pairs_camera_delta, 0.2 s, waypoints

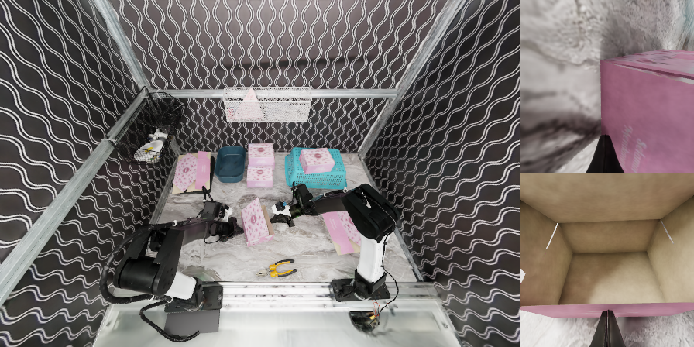R 53 216 796, -89 44 15, -25 -73 63, 0. L -86 259 793, 67 31 67, 68 -60 -41, 0. Camera 799, 0 -63 -78

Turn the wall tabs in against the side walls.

R: position x=-1 y=-6 z=-4 rotation rx=+1.1 ry=-0.5 rz=+0.4 | L: position x=+0 y=+0 z=+0
